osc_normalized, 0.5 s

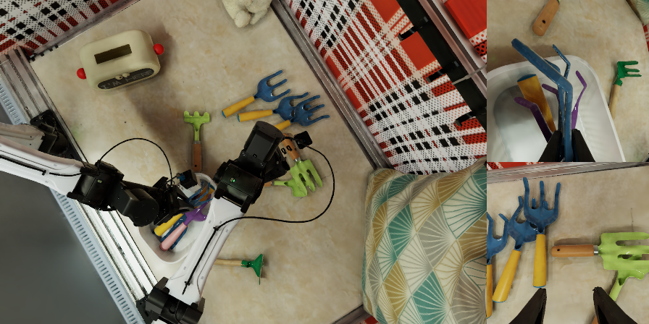R 518 -52 122, 55 1 -83, -8 -99 -6, 44. L 249 -52 98, 47 -52 -71, -19 -85 50, 8. Camera 401 -72 892, 3 5 -100, 85 -52 0

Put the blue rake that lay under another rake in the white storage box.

[0.000, 0.000, 0.000, 0.000, 0.000, 0.000, -0.03, 0.001, -0.002, -0.077, 0.000, 0.000, 0.000, 1.00]
